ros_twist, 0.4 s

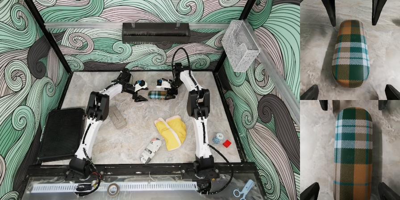R 490 -154 48, 1 46 -89, 100 -5 -1, 83. L 503 -19 23, -4 -89 -45, -100 5 0, 89. Camera -162 -30 933, 56 -1 -83, -2 -100 1

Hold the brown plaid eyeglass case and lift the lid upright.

right_twist: {linear: {x: 0.001, y: 0.001, z: 0.001}, angular: {x: 0.00, y: 0.00, z: 0.00}}
right_gripper: {position: 0.083}
left_twist: {linear: {x: 0.000, y: 0.001, z: 0.001}, angular: {x: 0.00, y: 0.00, z: 0.00}}
left_gripper: {position: 0.088}
